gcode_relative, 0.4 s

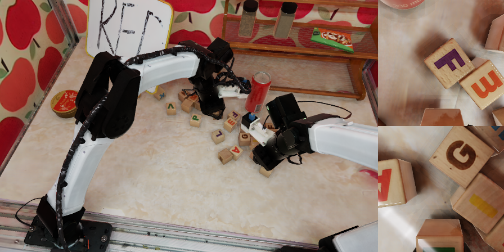R 262 -161 28, 24 23 -94, 71 -70 0, 30. L 394 -28 48, 8 -31 -95, -97 -24 0, 30. Camera -118 -8 695, 57 7 -82, 12 -99 0

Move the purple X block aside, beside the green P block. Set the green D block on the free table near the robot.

T1 G91 G1 X-13.7 Y-4.9 Z38.7 A-0.3 B0.7 C-0.5 S18.4
T2 G91 G1 X-33.2 Y32.7 Z15.5 A-0.7 B-1.3 C-0.5 S18.1
